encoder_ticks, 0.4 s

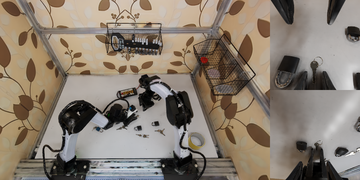R joints 23 118 95 -67 -15 89, 345 -112 85, -10 24 -96, -92 -40 -1, 40. L joints -42 120 47 38 21 13, 312 -55 14, 33 -78 -52, -92 -40 1, 22. Camera -156 -61 892, 63 0 -78, -1 -100 -1
2304,3395,3132,1285,1878,3064,40,1571,3412,2583,2485,2285,2194,22

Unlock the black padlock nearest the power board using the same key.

2310,3402,3131,1278,1879,3057,41,1568,3427,2566,2525,2263,2179,22
